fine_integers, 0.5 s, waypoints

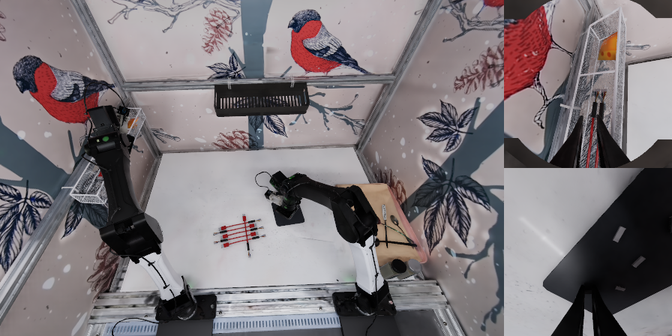R 341 -79 16, 0 0 -100, 77 -64 0, 12. L 462 555 373, 62 55 -56, 16 -79 -60, 19. Camera -101 73 891, 64 0 -77, -2 -100 -1
34115,-7869,1599,28400,13355,-5,1180,46187,55497,37259,-23103,888,-8937,1884

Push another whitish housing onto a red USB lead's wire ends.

32419,-9044,5939,28568,15084,2865,0,44430,47231,36709,-22276,1546,-8915,1998
